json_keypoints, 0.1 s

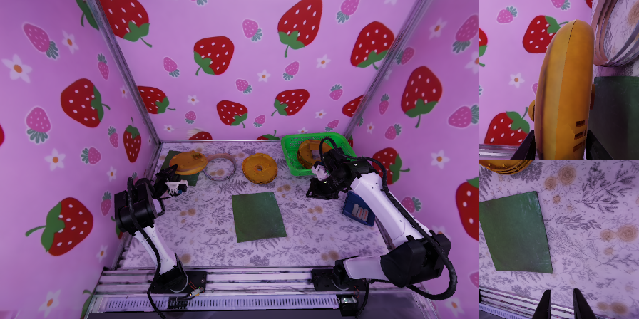R 267 -213 187, 19 29 -94, -2 -96 -30, 20. L 444 373 124, 88 -48 -3, -9 -10 -99, 45. Camera -118 77 874, 64 -1 -77, -1 -100 0
{"right": {"points": [244.0, -247.1, 300.0, 266.8, -193.3, 193.2, 266.2, -231.8, 181.3]}, "left": {"points": [338.7, 430.1, 127.7, 441.1, 369.7, 91.6, 447.2, 376.3, 155.5]}}

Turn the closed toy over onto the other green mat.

{"right": {"points": [244.0, -247.1, 299.7, 266.8, -193.4, 192.9, 266.1, -231.8, 181.0]}, "left": {"points": [351.5, 447.5, 123.8, 463.0, 402.6, 116.6, 463.0, 403.8, 136.5]}}
